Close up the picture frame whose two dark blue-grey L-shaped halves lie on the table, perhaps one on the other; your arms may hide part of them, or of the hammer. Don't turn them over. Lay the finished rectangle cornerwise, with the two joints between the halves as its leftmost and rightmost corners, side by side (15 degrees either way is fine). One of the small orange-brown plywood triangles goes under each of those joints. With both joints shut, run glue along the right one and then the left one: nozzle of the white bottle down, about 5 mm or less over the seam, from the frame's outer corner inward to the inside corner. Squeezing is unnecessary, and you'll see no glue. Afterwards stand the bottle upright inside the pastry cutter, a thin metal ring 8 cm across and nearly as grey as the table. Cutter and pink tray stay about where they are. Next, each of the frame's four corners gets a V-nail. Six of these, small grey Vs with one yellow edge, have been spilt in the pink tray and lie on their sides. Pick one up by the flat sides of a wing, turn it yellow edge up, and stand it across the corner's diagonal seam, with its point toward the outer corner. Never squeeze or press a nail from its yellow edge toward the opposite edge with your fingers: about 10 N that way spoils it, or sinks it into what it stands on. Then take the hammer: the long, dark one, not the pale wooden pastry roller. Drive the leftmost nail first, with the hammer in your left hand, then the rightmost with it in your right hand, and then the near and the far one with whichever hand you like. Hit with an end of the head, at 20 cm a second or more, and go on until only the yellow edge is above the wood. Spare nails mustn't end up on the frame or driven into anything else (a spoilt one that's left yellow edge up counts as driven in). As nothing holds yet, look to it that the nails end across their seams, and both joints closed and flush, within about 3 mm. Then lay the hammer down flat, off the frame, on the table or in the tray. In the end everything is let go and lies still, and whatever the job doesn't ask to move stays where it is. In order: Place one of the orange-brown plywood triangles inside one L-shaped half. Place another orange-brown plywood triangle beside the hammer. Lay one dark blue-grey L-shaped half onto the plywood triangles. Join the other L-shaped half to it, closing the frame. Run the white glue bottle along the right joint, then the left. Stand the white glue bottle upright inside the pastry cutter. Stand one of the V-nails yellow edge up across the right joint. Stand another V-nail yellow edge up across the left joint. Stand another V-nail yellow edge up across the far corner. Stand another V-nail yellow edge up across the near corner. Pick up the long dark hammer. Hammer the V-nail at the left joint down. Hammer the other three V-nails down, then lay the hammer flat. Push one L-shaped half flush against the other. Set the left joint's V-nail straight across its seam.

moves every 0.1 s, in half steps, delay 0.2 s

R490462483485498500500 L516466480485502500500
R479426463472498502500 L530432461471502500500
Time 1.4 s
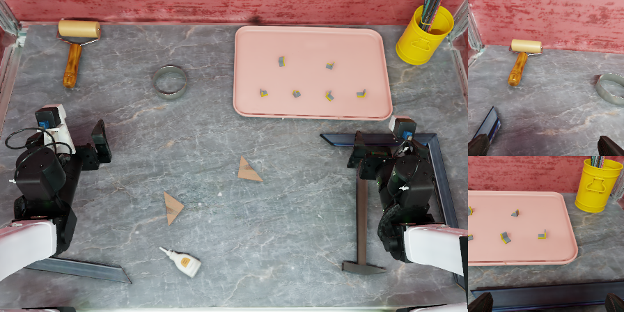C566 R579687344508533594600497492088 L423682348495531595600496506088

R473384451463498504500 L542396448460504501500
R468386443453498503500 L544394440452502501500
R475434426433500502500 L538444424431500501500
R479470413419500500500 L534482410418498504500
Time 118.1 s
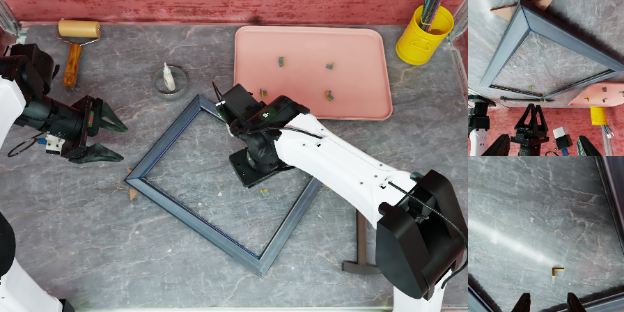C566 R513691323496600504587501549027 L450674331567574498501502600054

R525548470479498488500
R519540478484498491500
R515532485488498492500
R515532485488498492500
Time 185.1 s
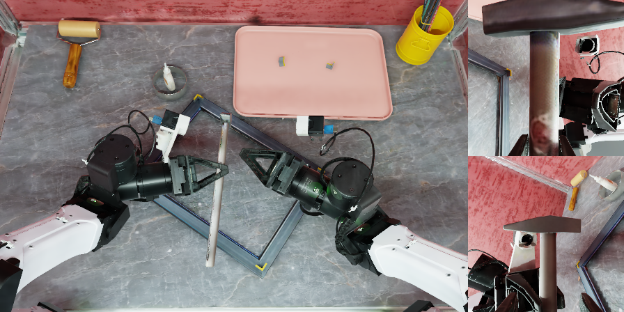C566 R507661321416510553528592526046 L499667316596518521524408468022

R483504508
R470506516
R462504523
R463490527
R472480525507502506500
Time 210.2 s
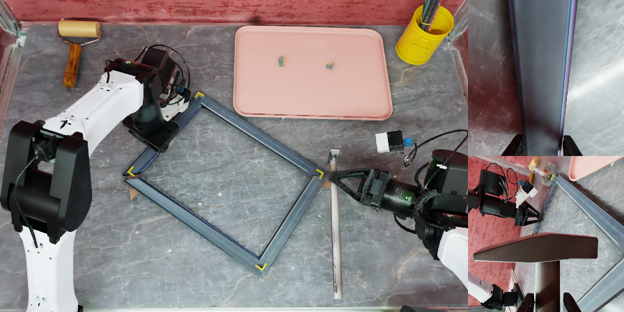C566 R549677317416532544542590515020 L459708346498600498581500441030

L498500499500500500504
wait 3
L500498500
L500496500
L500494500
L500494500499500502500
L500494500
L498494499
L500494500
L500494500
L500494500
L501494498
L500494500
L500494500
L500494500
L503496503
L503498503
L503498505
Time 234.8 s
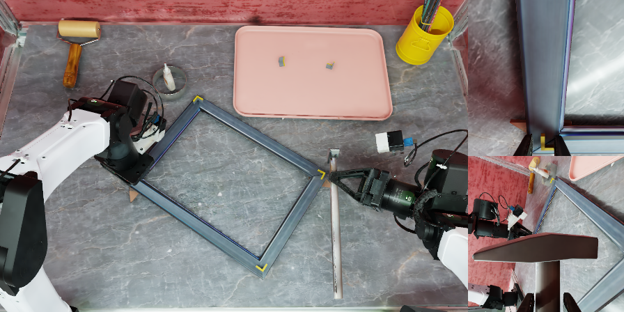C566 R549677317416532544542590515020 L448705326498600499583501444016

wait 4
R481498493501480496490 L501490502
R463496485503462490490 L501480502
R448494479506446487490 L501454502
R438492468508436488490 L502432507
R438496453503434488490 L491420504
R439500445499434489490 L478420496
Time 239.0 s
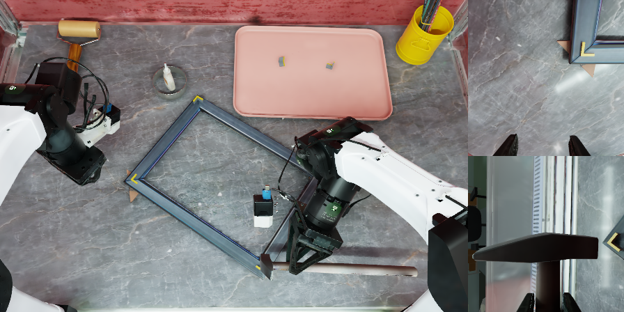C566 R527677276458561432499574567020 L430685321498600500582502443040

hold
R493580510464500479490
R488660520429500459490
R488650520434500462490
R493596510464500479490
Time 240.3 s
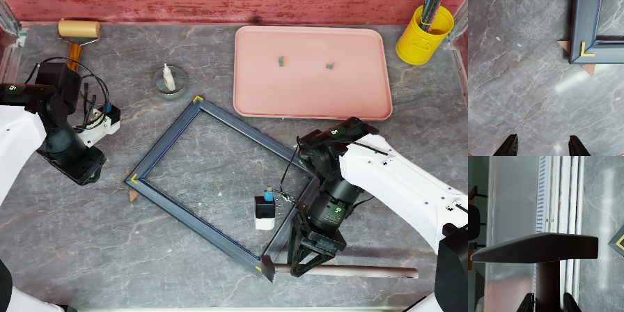C566 R527675275458561432497573568020 L430685321498600500582502443040

R498512508
R498510506
R499508504
hold
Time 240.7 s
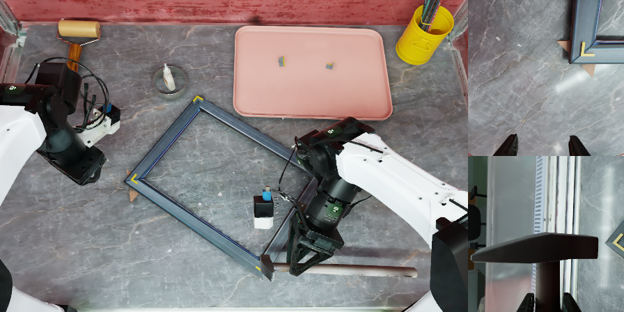C566 R527676275459561432498574568020 L430685321498600500582502443040

hold
hold
hold
R476496547495518503490
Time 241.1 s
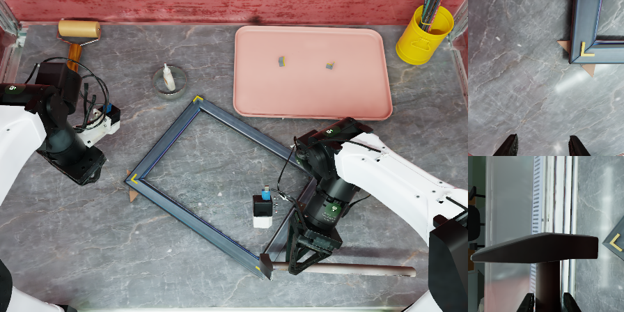C566 R527677276459561433498574568020 L430685321498600500582502443040

R452492596490536507490
R431486640487552511490
R418476657487562517490
R412470656486566519490
R410466655486568521490
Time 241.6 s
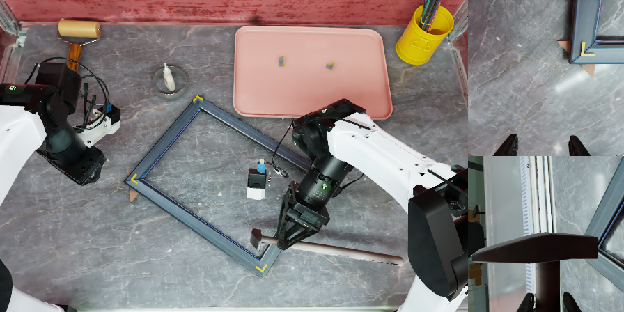C566 R521679290450559437509576564020 L430685321498600500582502443040

R409464659486568521490
R409462665485568523490
R409460672487568525490
R408458676488568528490
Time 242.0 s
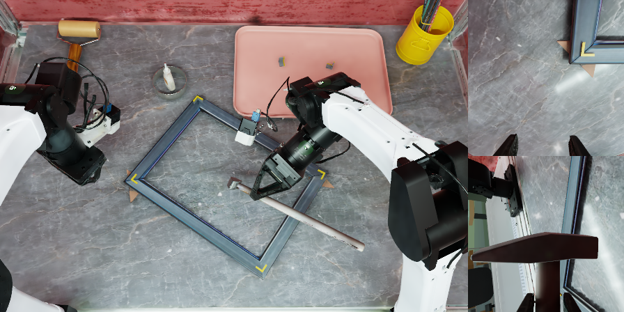C566 R510679312431554453527580553020 L430685321498600500582502443040

R409452682490568528490
R406444690494566529490
R403436693499564531490
R403428695503564532490
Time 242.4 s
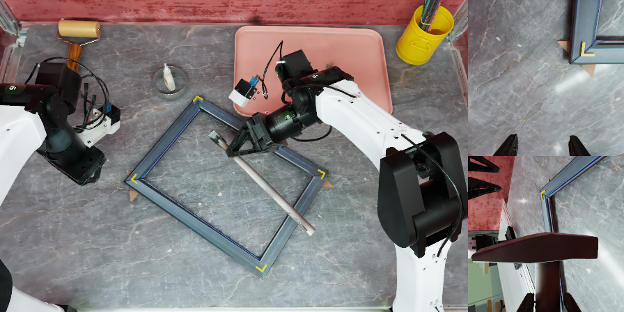C566 R500681333417550475542585532020 L430685321498600500582502443040

R420434662511552528490
R437440627516538525490
R455446583521522521490
R466448559526512518490
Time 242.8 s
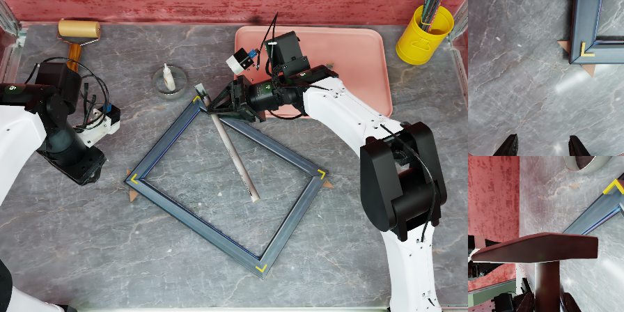C566 R490682356411545497545589509020 L430685321498600500582502443040

R474442547530506517490
R476436541535502516490
R477438537535500516490
R477440535533500516490
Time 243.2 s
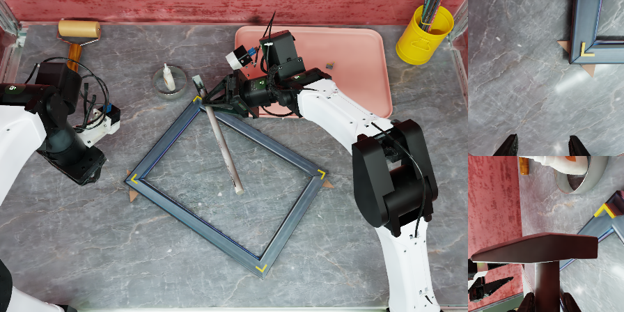C566 R488684360410544502544590502020 L430685321498600500582502443040

R478440533533500516490
R478442533534500514490
R481444530532498513490
R484448527528498512490
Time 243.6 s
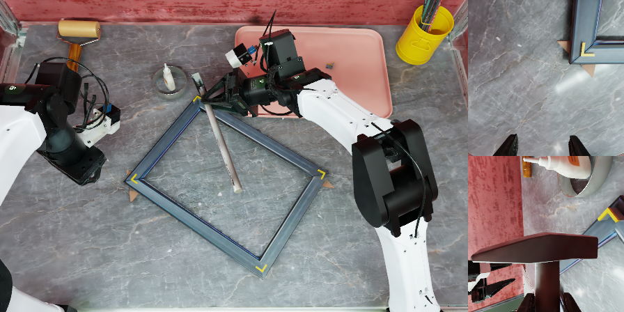C566 R487683361410543503543590503020 L430685321498600500582502443040

R489456524524500511490
R493470517519500507490
R497480512513500506490
R498488506510500503490
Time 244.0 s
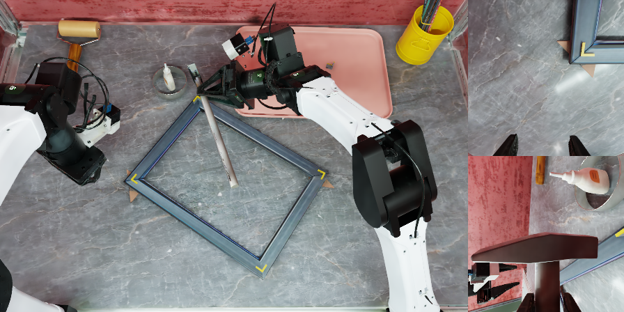C566 R485679364408539506540591511020 L430685321498600500582502443040

R499492504
R502494501
R502496501
R501498498
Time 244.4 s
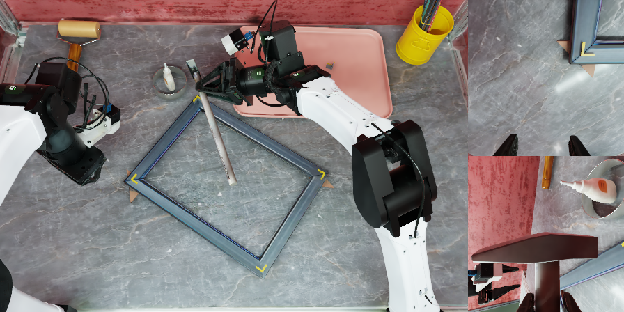C566 R485677365407537508538591515020 L430685321498600500582502443040

hold
R494606500484498491490
R484714504467498484490
R487708502467498484490
R495664490468498487490
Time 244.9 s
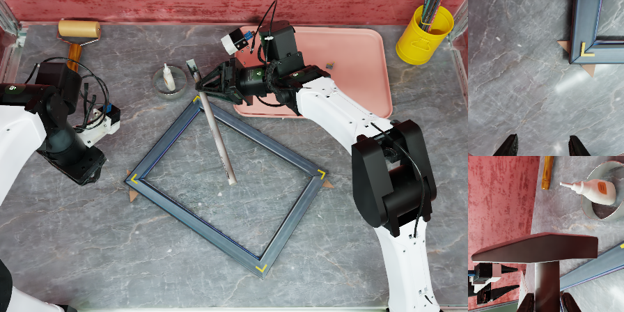C566 R484680366408537508538591516020 L430685321498600500582502443040

R512462480496500499490
R526342476509506505490
R525346478509506505490
R512364489512502508490
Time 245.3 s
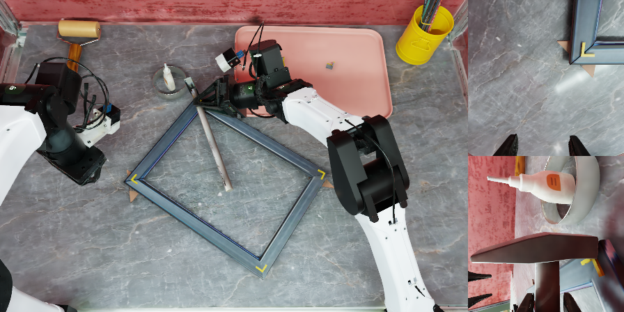C566 R483695367408540504540591512020 L430685321498600500582502443040

R503422497507502506490
R505490497
R505516495488502497490
R505516495488502497490
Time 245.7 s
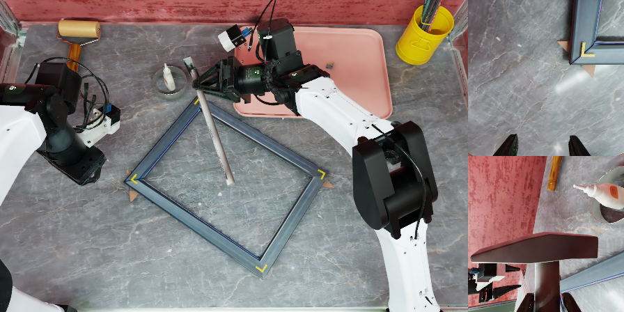C566 R483675365407536509537591521020 L430685321498600500582502443040

R505514497490502497490
R502512499492500498490
R502510499
R502508501
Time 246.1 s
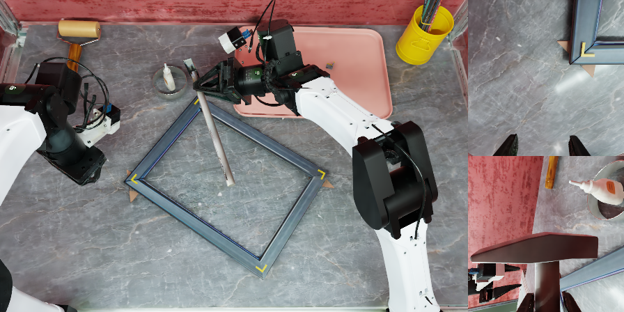C566 R484676364407537508538591517020 L430685321498600500582502443040

R501504502
R501504502
R501502504
R501502504
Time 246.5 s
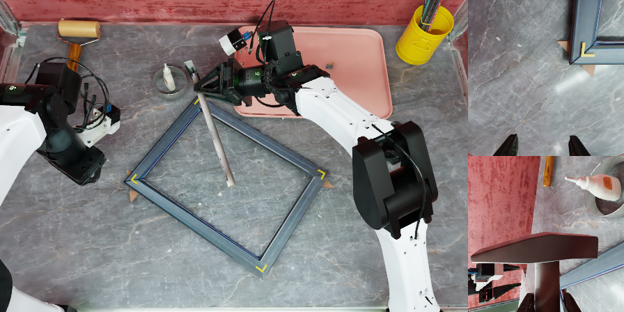C566 R484676364408538507538591516020 L430685321498600500582502443040

hold
R501496502
R499492502
R498492499
R498492499
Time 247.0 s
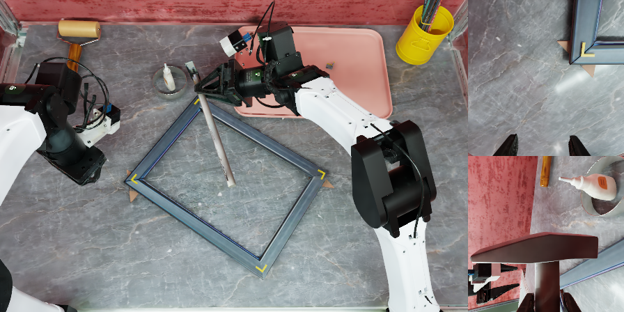C566 R484678364408538507539591515020 L430685321498600500582502443040

R499496498
R499496498
R544502484507500483490
R590510470514500465490
R630512458519502447490
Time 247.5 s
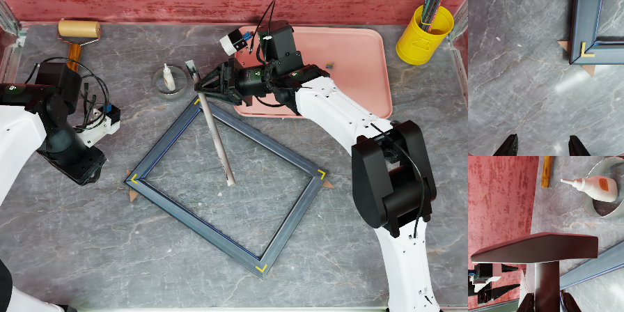C566 R484677364408538507539591515020 L430685321498600500582502443040

R655504453524504438490
R657498447527502433490
R654506440526500430490
R654522434523498427490
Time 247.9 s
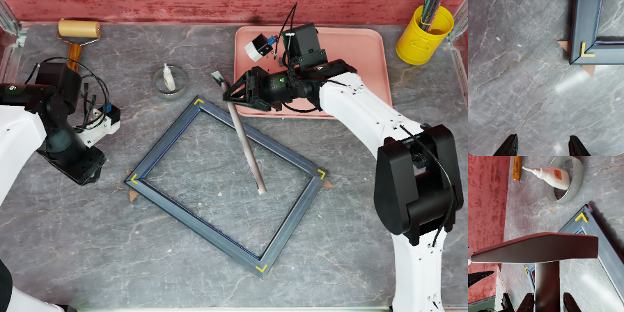C566 R502680361418556512557579521020 L430685321498600500582502443040

R659532433520500424490
R662534434518500424490
R666530437518502424490
R666524437520500424490
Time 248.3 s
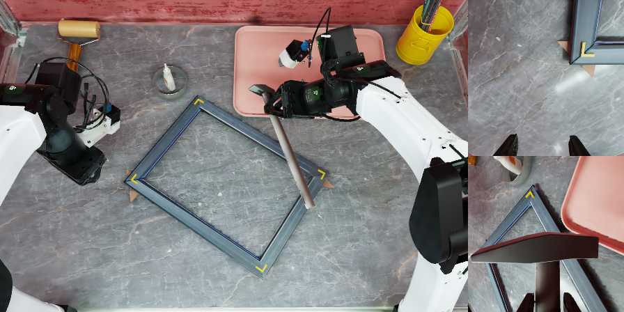C566 R524680354439576521578555529020 L430685321498600500582502443040

R668522438520500423490
R669520440520502423490
R670520443518502422490
R655518451516502428490
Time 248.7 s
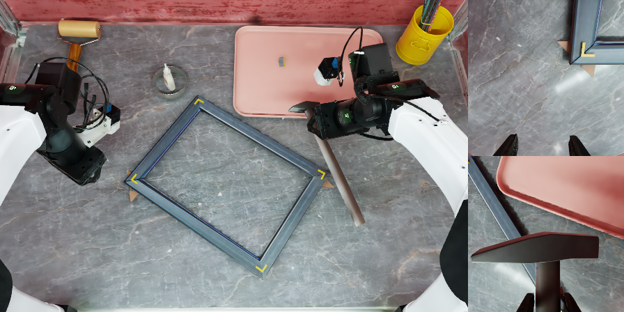C566 R547683346466589530591524533020 L430685321498600500582502443040

R638514460517502434490
R611508469515502446490
R590504476513502456490
R563500485509502467490
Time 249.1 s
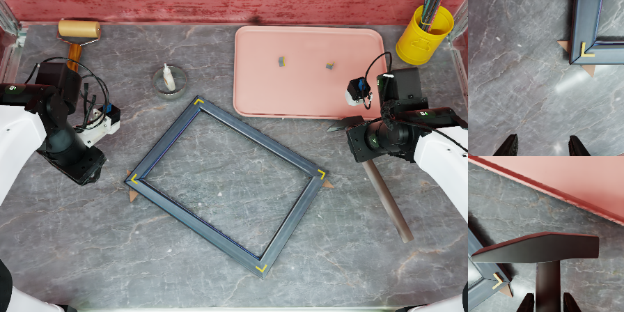C566 R567686338492593537594494534020 L430685321498600500582502443040

R543498489507502477490
R530498490503504482490
R525500486502504486490
R523500484499506487490
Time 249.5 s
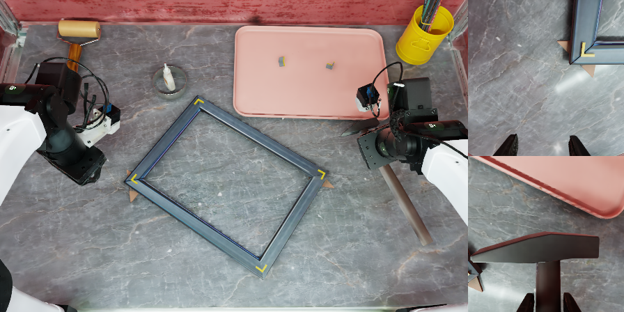C566 R573686338501591541592483535020 L430685321498600500582502443040

R523502484499506487490
R521500485499506489490
R515502490498504491490
R509502492497504495490
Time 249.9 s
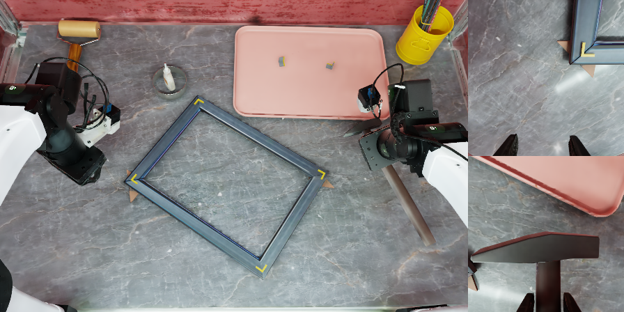C566 R574685337504591542592480535020 L430685321498600500582502443040

R505504495
R502504494
R499504496
R499502498
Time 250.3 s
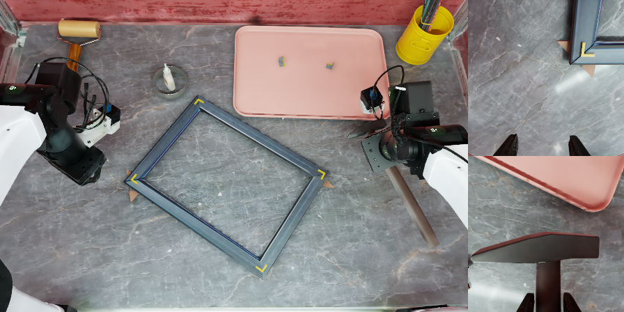C566 R576685336507591542592477533020 L430685321498600500582502443040

hold
hold
R498530501
R498556501
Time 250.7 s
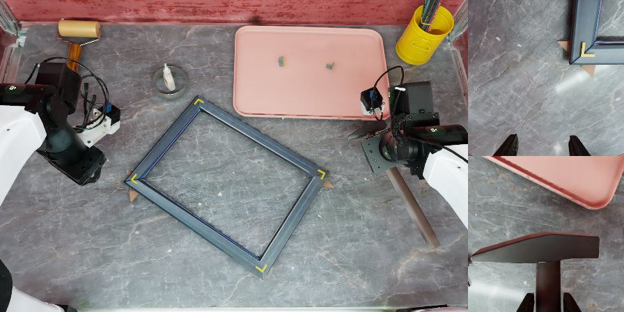C566 R576686336508591541592477533020 L430685321498600500582502443040

R497556503
R498560508
R497552518
R496550520508500502490
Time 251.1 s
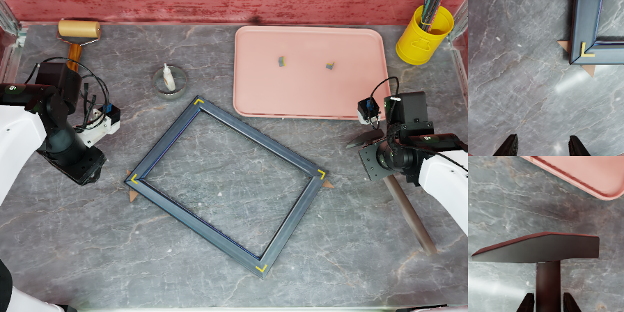C566 R576692333508592539591478534020 L430685321498600500582502443040

R495546517
R495538517
R495532517
R496528515
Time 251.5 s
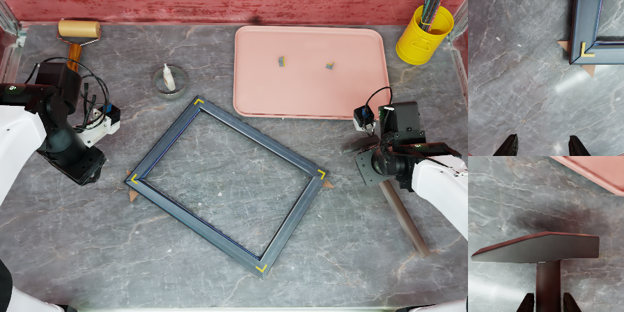C566 R576699334508592539591478534020 L430685321498600500582502443040

R495528511
R495530509
R495530509
R495528509
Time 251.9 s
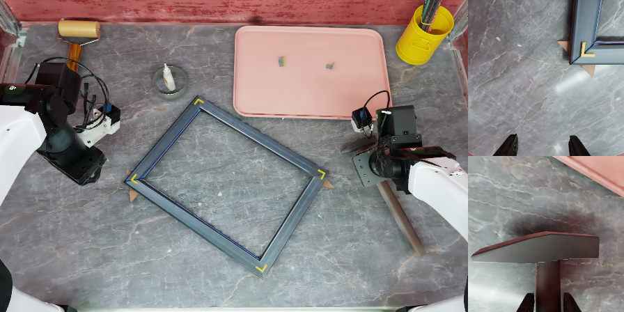C566 R576702335508591541591477533020 L430685321498600500582502443040

R496522507
R496516507
R495514505
R495514505
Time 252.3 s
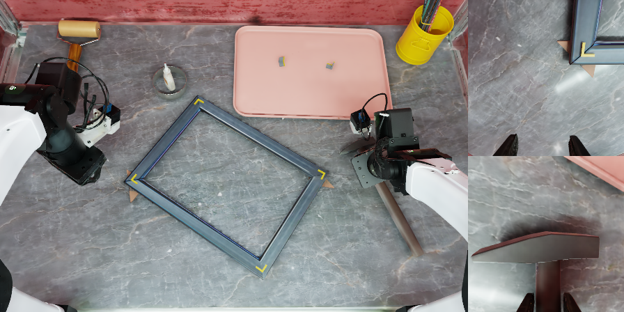C566 R576704335508591541591477533020 L430685321498600500582502443040

R495514503
R495512503
R496508501
R498502501
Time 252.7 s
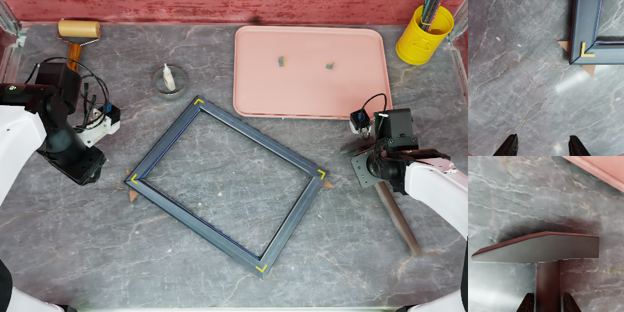C566 R576705336508591541592477533020 L430685321498600500582502443040

hold
hold
hold
hold
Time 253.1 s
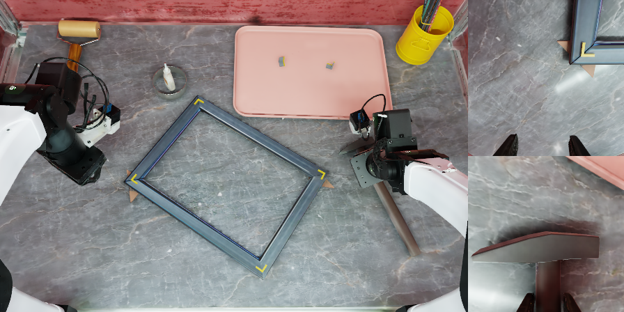C566 R576706336508591541592477533020 L430685321498600500582502443040

R498500499498500499514
R498500499498500499514
R500500500498500499512
R501502496
R501502496
R499502496
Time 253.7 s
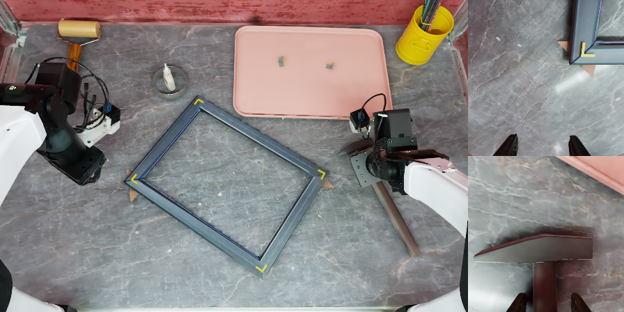C566 R576705336508590542592477532032 L430685321498600500582502443040

R500476494
R501448490
R501422490
R501404490
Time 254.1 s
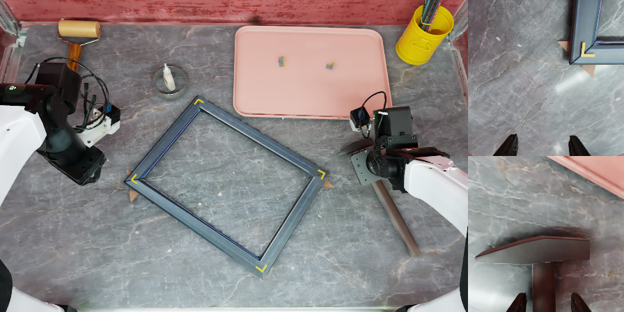C566 R576704337508591542592477532032 L430685321498600500582502443040

R487398473
R473404451
R459416432492500500506
R453426424492500498506
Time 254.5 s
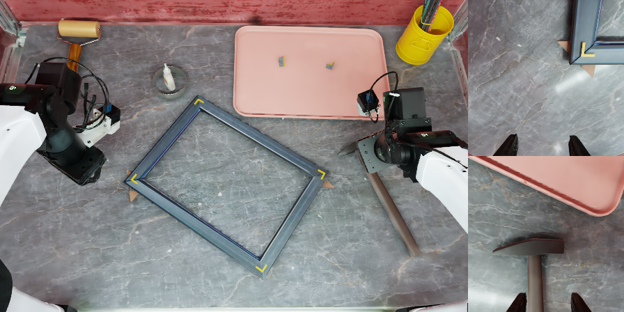C566 R575689338507590544592477532032 L430685321498600500582502443040

R465442432492504498505
R479456442492506498500
R496474462495506496500
R505486474497506497500
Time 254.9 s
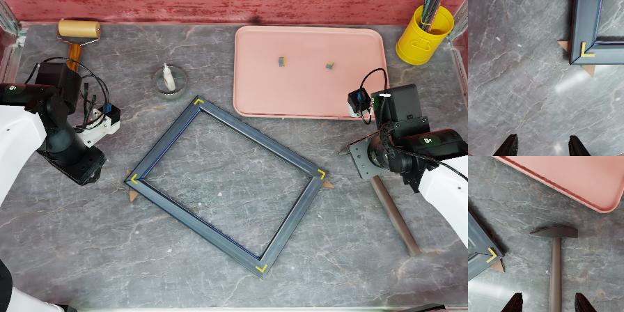C566 R566677330505590543591478535039 L430685321498600500582502443040

R507492483499504496500
R507492490
R504490493
R504490493
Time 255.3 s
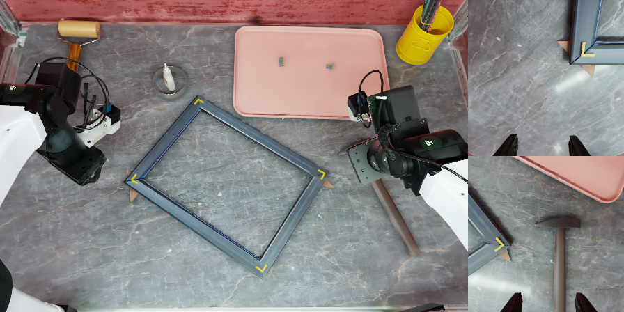C566 R566675327506591541592479533039 L430685321498600500582502443040

R504492495
R503496497
hold
R501504498
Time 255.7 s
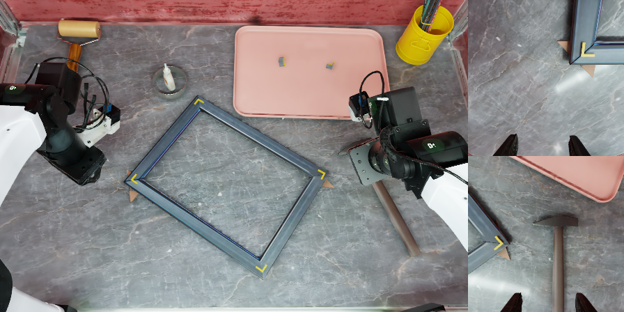C566 R566674326507591542592477533039 L430685321498600500582502443040

hold
hold
hold
hold
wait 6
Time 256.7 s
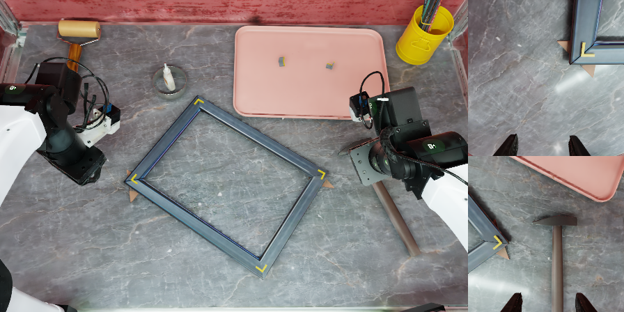C566 R566674326508590542592477533039 L430685321498600500582502443040

hold
hold
hold
hold
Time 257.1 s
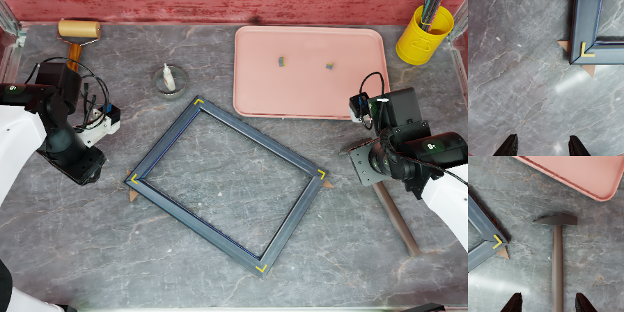C566 R566674326508591542592477533039 L430685321498600500582502443040

hold
hold
hold
hold
